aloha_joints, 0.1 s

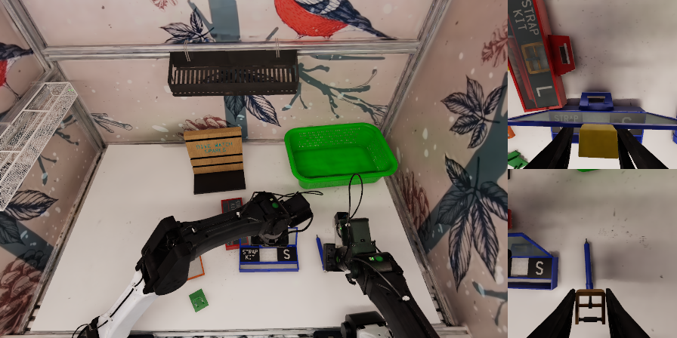R joints 6 49 28 -39 -2 8, 215 -279 84, 49 8 -87, -1 -100 -9, 38. L joints -61 136 120 -68 -14 -59, 275 -97 67, 25 4 -97, -1 -100 -4, 52. Camera -116 -58 876, 63 0 -77, -2 -100 -1
[-1.058, 2.371, 2.095, -1.194, -0.250, -1.025, 0.59, 0.097, 0.847, 0.480, -0.675, -0.031, 0.137, 0.43]

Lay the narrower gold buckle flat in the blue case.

[-1.080, 2.292, 2.134, -1.259, -0.258, -1.061, 0.61, 0.113, 0.840, 0.518, -0.691, -0.051, 0.156, 0.00]
